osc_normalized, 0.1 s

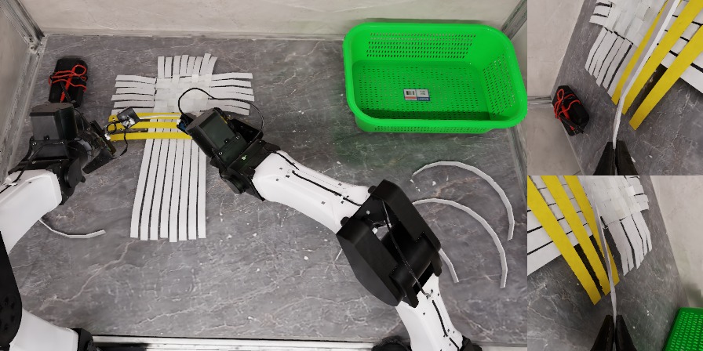R 439 46 80, 73 4 -68, 62 -47 64, 1. L 443 325 87, 73 -1 -68, -60 -50 -63, 1. Camera 4 -2 859, 40 -1 -92, 0 -100 1

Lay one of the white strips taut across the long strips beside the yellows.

[0.000, 0.000, 0.000, -0.005, -0.005, 0.001, 1.00, 0.000, 0.000, 0.000, 0.000, 0.000, 0.000, 1.00]
